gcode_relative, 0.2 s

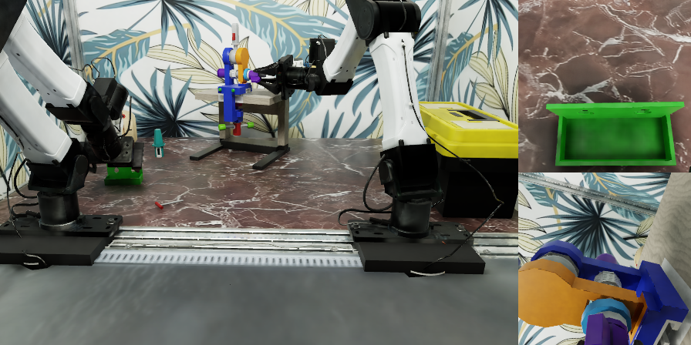R 475 -27 239, 41 91 1, 24 -10 -97, 26. L 252 297 49, 69 12 -71, 14 -99 -3, 94. Camera -658 -73 354, 95 4 -32, 4 -100 0

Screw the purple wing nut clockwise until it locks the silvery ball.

T1 G91 G1 X-4.0 Y-9.2 Z0.8 A0.0 B-0.6 C0.5 S44.3
T2 G91 G1 X0.5 Y-0.1 Z0.6 A0.1 B0.1 C0.0 S94.6
